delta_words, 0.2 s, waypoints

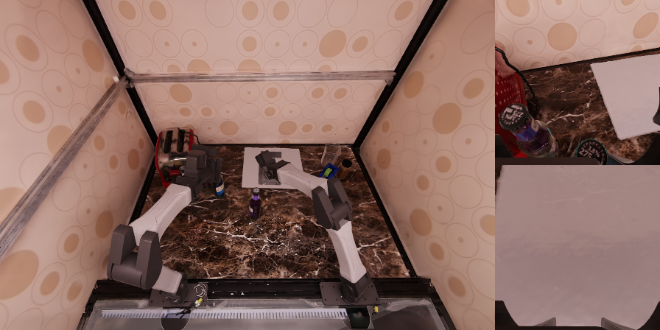R 106 849 593, 4 80 59, 100 -1 -5, 53. L -145 704 543, 21 52 83, 97 -1 -24, 56. Camera 876, 0 77 64, 100 0 0

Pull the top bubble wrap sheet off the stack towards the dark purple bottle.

R right 2 down 6 near 5 tipnear 2 close 1 L right 3 up 6 away 2 tipaway 0 close 1
